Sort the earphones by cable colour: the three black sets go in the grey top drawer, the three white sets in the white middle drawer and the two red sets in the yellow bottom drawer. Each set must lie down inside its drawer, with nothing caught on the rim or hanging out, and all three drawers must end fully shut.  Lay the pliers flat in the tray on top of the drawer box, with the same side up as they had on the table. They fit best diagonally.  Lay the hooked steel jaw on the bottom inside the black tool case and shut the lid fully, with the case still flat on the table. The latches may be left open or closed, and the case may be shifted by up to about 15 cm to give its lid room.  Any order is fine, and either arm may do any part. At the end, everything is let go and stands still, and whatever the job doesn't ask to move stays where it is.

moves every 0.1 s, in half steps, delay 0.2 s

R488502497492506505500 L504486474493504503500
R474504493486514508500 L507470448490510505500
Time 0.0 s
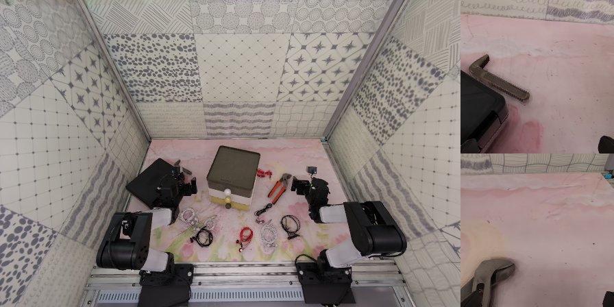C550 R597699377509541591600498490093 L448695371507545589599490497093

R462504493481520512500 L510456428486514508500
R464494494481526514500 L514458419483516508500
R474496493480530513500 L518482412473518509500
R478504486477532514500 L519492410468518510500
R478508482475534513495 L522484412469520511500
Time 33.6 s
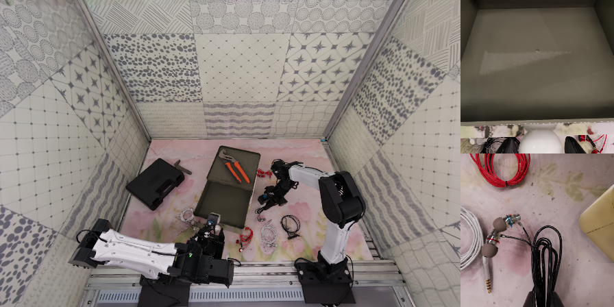C550 R541710340452582469448502586013 L490675305520558579596502474041

R500486507
hold
hold
hold
hold
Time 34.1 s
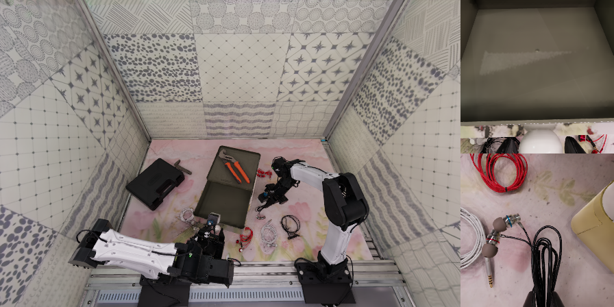C550 R541707341452583471448500586013 L490675305520558579596502474041

R499474490499510502490 L498498492500500500512
R500446481499520502490 L495496482500500500512
R502420471499528502490 L493494477500500500507
R502438471496524502490 L492492483
R501444468492526502490 L489484476
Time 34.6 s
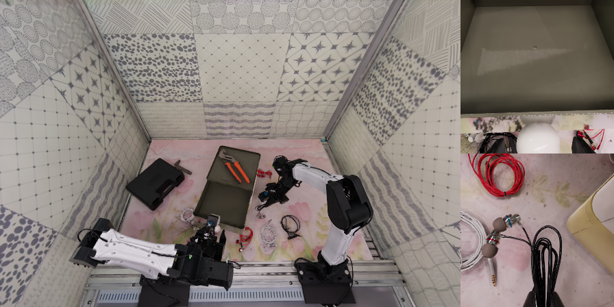C550 R541700341450583477455497589013 L490676302522558578596502472053

R502448463488528500490 L486478465501494498500
R502436459488532500490 L484474454
R500446467492524502490 L480478471503492499500
R495446466492524502490 L464482496496484495500
R494446465490528501490 L451484514491476492500
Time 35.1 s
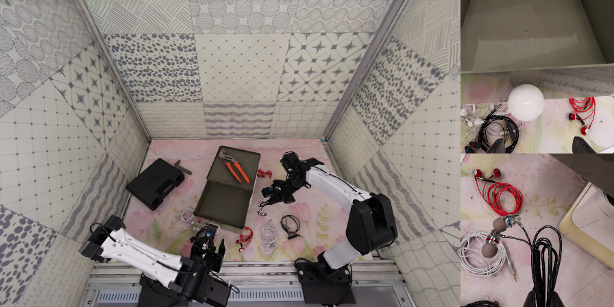C550 R543685337445583488471495596013 L489674294524558578595502469053

R493432462492532502490 L446486518485474490500
R494446472494524501490 L456490513485480493500
R488444478496528500490 L454498509482478495496
R480440483496534500490 L450504508478476493500
R479444484498534499490 L451506509478476493500
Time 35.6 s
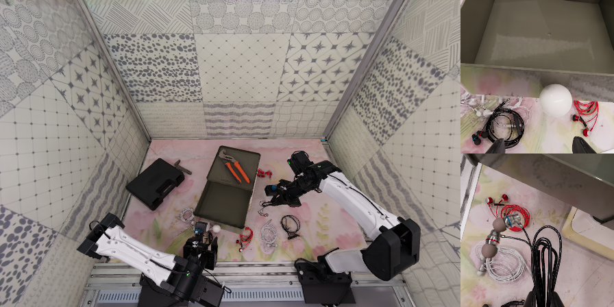C550 R543673330443582493487499599012 L483672296520561577598492481052

R466438486500540500490 L450514508477474492500
R453442489500544500490 L450524508475474494500
R450454497500540500490 L454530506478476498500
R438468508503544499490 L461532501478478498494
R423476520504546500490 L471532498477478495494
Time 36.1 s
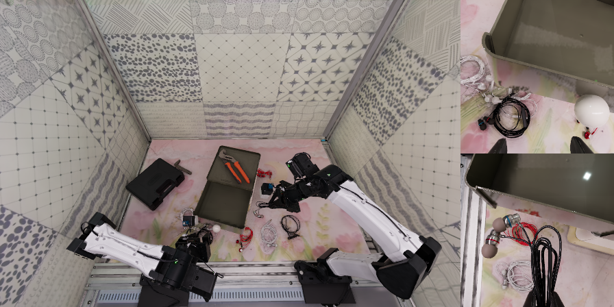C550 R536662322443582501504502600012 L475674299515569571598480498050

R408480522508546503490 L476534497475478491500
R399482536508550505490 L479538496473476490500
R395488547510554506490 L483540494473478487500
R399490552510552506490 L488538493474480488500
R398490563511550509490 L492540490474482488495
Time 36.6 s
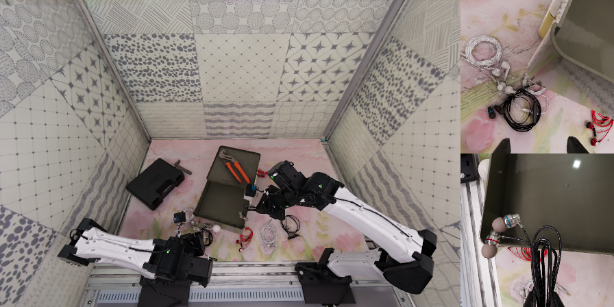C550 R523661319448585510525504597012 L470679301510576564595473517044

R399488573512550510490 L496540491474482488495
R396488579514548511490 L496542491473482487500
R420488563514534511490 L500530488479490492500
R425492566513534513490 L503534488478492491500
R426494576512536510490 L505540489479490489500
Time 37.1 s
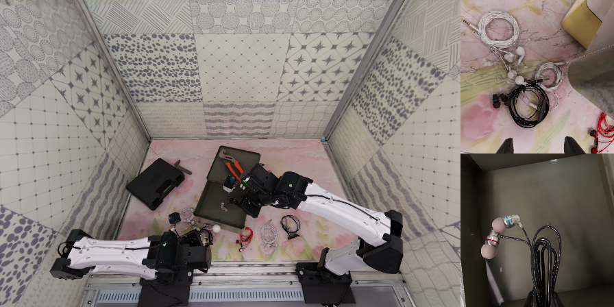C550 R508662327454586523548502588012 L468685301508583556588468535040

R412496586512538510490 L501546491475484487500
R425518571512528510490 L505556489470482484494
R446538551512518510490 L507564488468478480494
R465550532512510510490 L511570486466476476494
R470558526511508509490 L516572486466478471500
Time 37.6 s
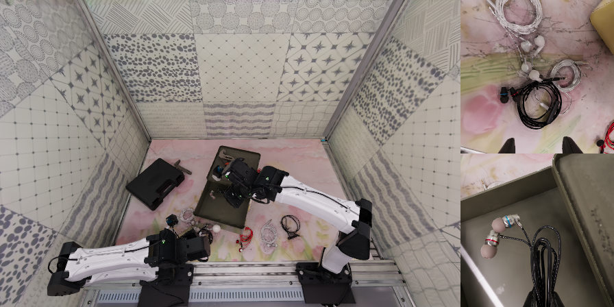C550 R500665337458586531562502578012 L465695302506588546579468551035

R471560524512506510490 L522546488474488477500
R468552527514504511490 L526522488483498482500
R467536526516504512490 L530502490490506486500
R467520526515504514490 L521500492494506491500
R467506526515504514490 L514500492494506494500
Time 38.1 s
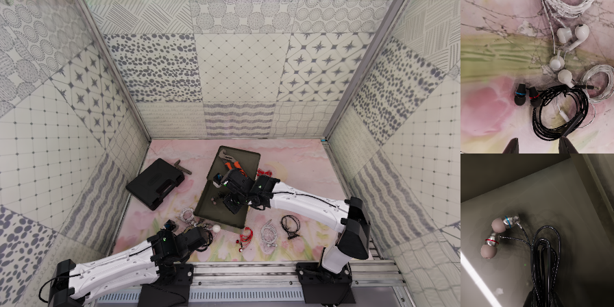C550 R500679336461587530563502577012 L465703301510593536569467565032

R472502522514502511490 L511500493495506497500
R476500520512502507490 L509500494495504497500
R478500519512502507490 L506500494
R478500519510502506490 L504498498
R479500518510502506490
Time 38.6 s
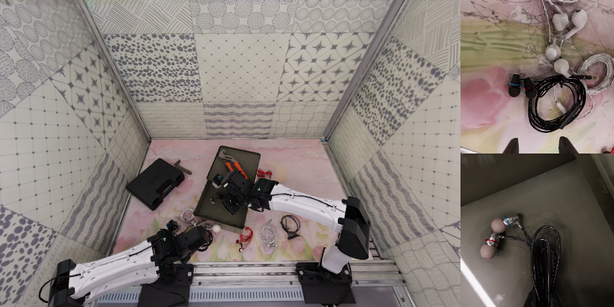C550 R499680337458585532564502577012 L467704300513593533570467564032

R480502516510502506514
R485504512507502504513
R489506507505500503511
R492504505
hold
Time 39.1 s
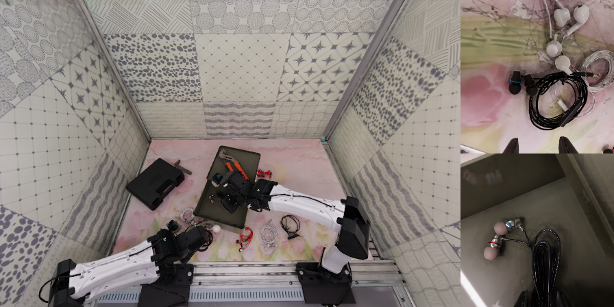C550 R497679340456582536565501576024 L467704300513594533570468564032

hold
R501486498
R502474497
R502448497
R501426498
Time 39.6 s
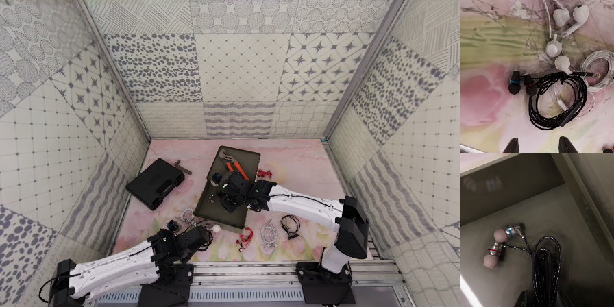C550 R496679340456582537565501576024 L467703300513594533570468564032

R501420498
R508448495
R514468492495500492500
R515476491494500491500
R511468493497500493500
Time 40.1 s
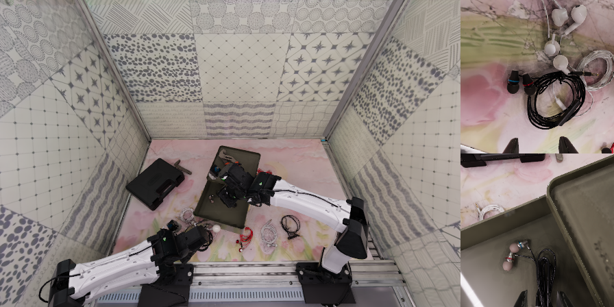C550 R495668341454580538565501576024 L467703300514593533570467564032

R508466495
R509470494
R508474495
R509474496
R507474497
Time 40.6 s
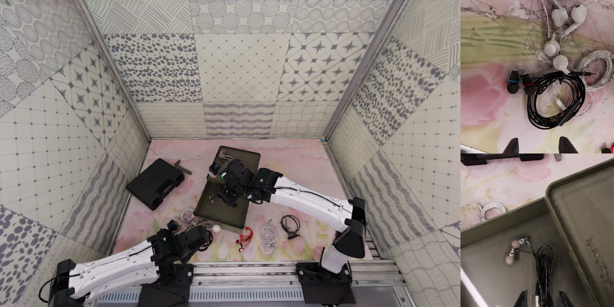C550 R495663340455581537564500576024 L467703300514593533570467564032

R507476497
R507482497
R508488495
R507490497
R507490497
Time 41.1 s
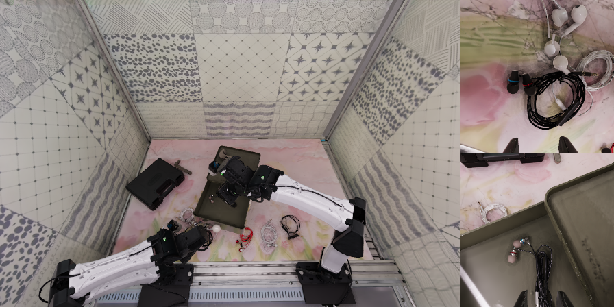C550 R495661340456582537564500576024 L467703300514593533570467564032

R504488498
R504488498
R504488498
R503494499
hold
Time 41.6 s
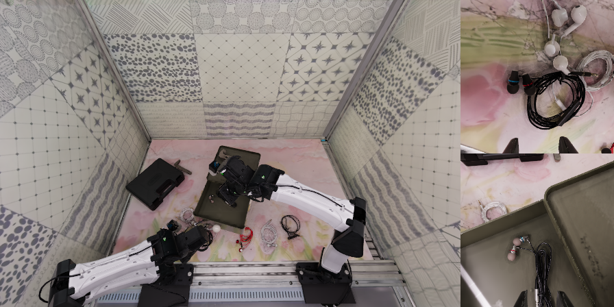C550 R496660340456582537564500576024 L467703300514593533570467564032

hold
hold
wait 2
L505530503
L512558507
L513558506
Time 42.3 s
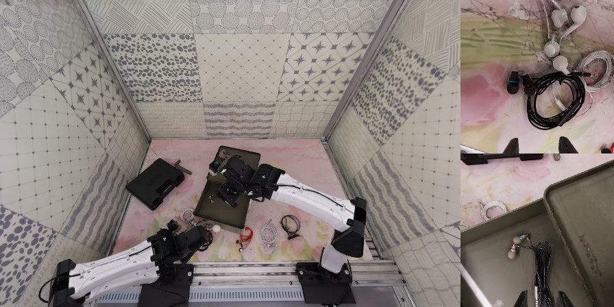C550 R496660340457582537564500576024 L467703300514593533570467564032

L512556507
L519544512504504493500
L515540510504504493500
L510534506502506497500
L511520505503506495500
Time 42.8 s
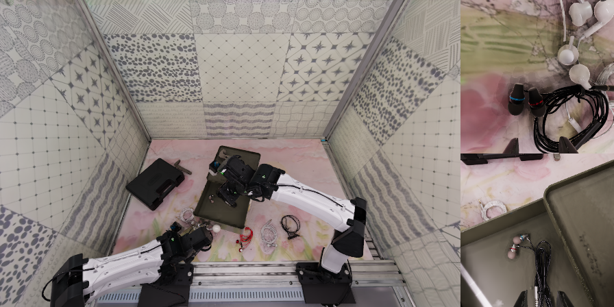C550 R496660340457582537564500576024 L468714301511594533570470565032

L508514503500504496500
L506512499
L503512495
L502514494
L501512491
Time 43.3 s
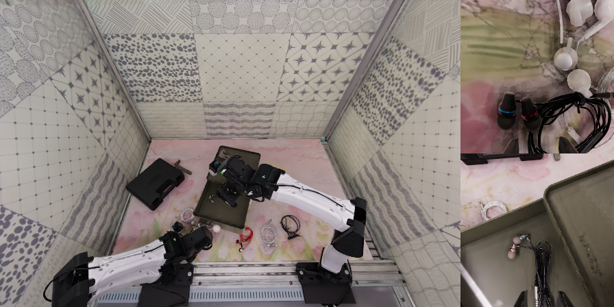C550 R496660340457582537564500576024 L469715303512593534569467564032

L501512491
L498512492
L496512491497502501468
L496512491497502501468
L500506493497502501488
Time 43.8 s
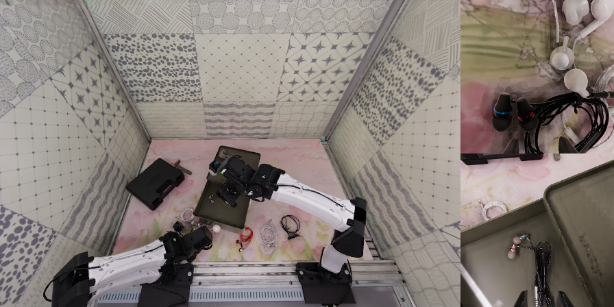C550 R496660340457582537564500576024 L469715303513593534570467564012

L500506493497502501492
L499506494497502501493
L499506494497502501493
L500490493
L500476493
